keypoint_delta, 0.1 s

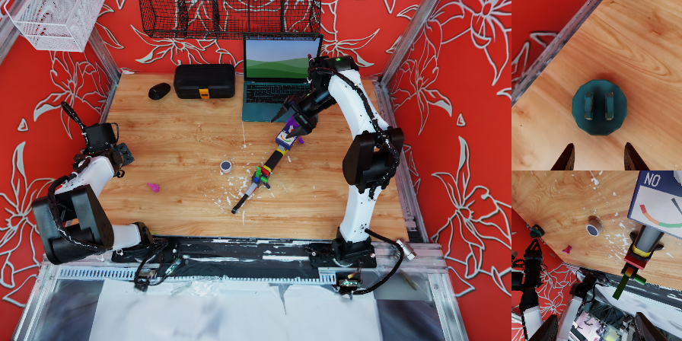R 84 661 486, -69 71 -17, 68 54 -49, 62. L -465 797 456, -37 79 49, 83 4 56, 42. Camera 869, 1 89 46, 100 -1 0

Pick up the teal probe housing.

R500500500497498502503503498 L494489502490480520497484525
